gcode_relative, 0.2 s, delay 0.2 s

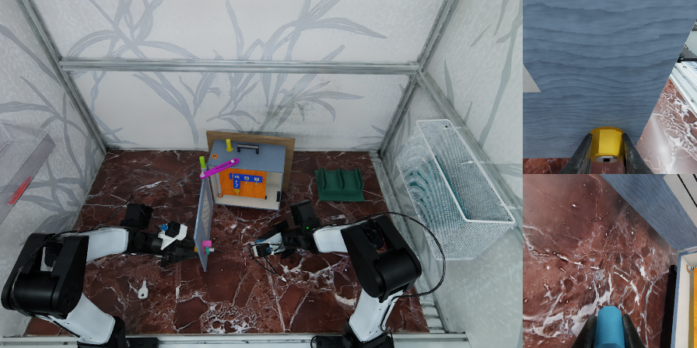R 301 -69 48, 21 75 -62, 76 27 59, 21. L 243 123 111, 1 -96 -29, -100 -1 -1, 27. Camera -151 -43 902, 65 -2 -76, -1 -100 2

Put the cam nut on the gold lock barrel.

T1 G91 G1 X-5.1 Y7.9 Z5.7 A2.7 B-5.8 C3.9 S0.0
T2 G91 G1 X0.0 Y0.0 Z0.0 A0.0 B0.0 C0.0 S0.0
